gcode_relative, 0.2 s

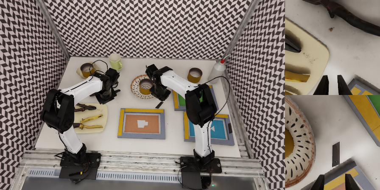R 346 -102 82, 13 -7 -99, -60 -80 -2, 28. L 318 207 83, 18 16 -97, 59 -81 -2, 12. Camera -191 -28 926, 55 3 -84, 4 -100 -1

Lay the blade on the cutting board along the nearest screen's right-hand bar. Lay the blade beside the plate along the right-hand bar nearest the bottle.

T1 G91 G1 X0.1 Y-0.9 Z-0.8 A-0.2 B0.0 C0.0 S28.3
T2 G91 G1 X-0.6 Y21.0 Z0.6 A0.0 B-0.4 C4.8 S10.3
